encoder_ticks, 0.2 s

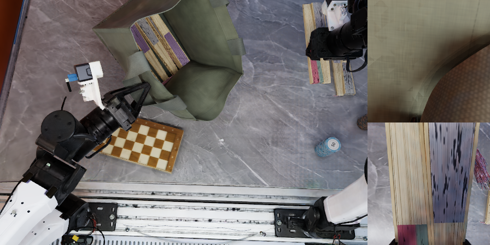R joints 1 103 96 -66 -4 -3, 402 -293 174, 32 6 -94, 7 -100 -4, 50. L joints -26 44 22 19 18 -50, 256 120 252, 72 -70 -2, -43 -47 77, 18. Camera -2 22 817, 31 2 -95, 3 -100 -1
2056,3217,3146,1302,2007,2009,50,1755,2543,2302,2268,2255,1480,18

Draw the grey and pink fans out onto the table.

2019,3273,3151,1307,2008,1979,7,1755,2543,2302,2268,2255,1480,0
